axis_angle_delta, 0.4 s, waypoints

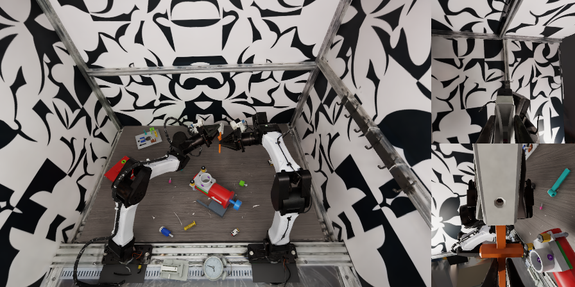R 379 -104 283, 4 96 -27, 5 -28 -96, 7. L 467 -88 284, 45 -86 24, -5 25 97, 19. Camera -133 -87 921, 62 1 -78, 0 -100 -2

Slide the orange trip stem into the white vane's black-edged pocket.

right position: 0.0 -0.1 0.1; rotation: -0.33 0.24 -0.91 0.6; gripper: 0.0
left position: -0.5 -0.4 0.1; rotation: 0.02 -0.52 -0.86 1.7; gripper: 0.0
